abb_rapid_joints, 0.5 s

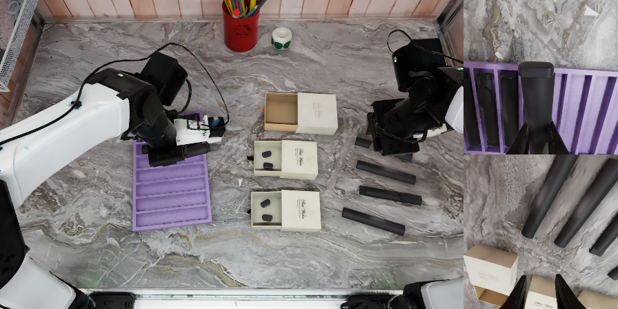R joints 4 94 68 -53 -2 88, 326 -275 91, 17 6 -98, -98 -11 -18, 32. L joints -26 103 73 -53 8 53, 308 127 71, 6 -18 -98, -98 -18 -3, 20. Camera 29 8 693, 40 1 -92, 0 -100 -1
T_ROB_R: MoveAbsJ [3.8,93.7,67.5,-52.7,-2.3,87.5], vmax, fine, tool0;
T_ROB_R: g_MoveTo 31.6;
T_ROB_L: MoveAbsJ [-26.0,102.6,73.1,-52.6,7.9,52.8], vmax, fine, tool0;
T_ROB_L: g_MoveTo 20.2;

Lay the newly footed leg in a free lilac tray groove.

T_ROB_R: MoveAbsJ [-3.3,102.2,73.4,-57.5,0.5,98.8], vmax, fine, tool0;
T_ROB_R: g_MoveTo 32.4;
T_ROB_L: MoveAbsJ [-24.9,108.5,78.0,-58.5,2.6,57.6], vmax, fine, tool0;
T_ROB_L: g_MoveTo 0.0;
